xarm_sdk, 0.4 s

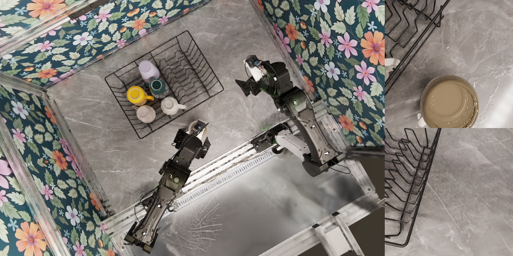R 300 -270 271, 72 18 -67, 24 -97 -1, 95. L 186 21 260, 35 -52 -78, -82 -57 1, 85. Camera 170 44 1216, 5 -2 -100, -48 -87 0
right.set_servo_cartesian([299.8, -270.1, 271.4, -179.4, -47.6, 13.6])
right.set_gripper_position(847)
left.set_servo_cartesian([186.2, 21.0, 260.3, 179.2, -38.5, -54.9])
left.set_gripper_position(758)

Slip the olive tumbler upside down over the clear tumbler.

right.set_servo_cartesian([299.7, -270.1, 271.6, -179.5, -47.7, 13.6])
right.set_gripper_position(849)
left.set_servo_cartesian([154.2, 68.2, 293.4, 179.6, -35.7, -55.1])
left.set_gripper_position(846)
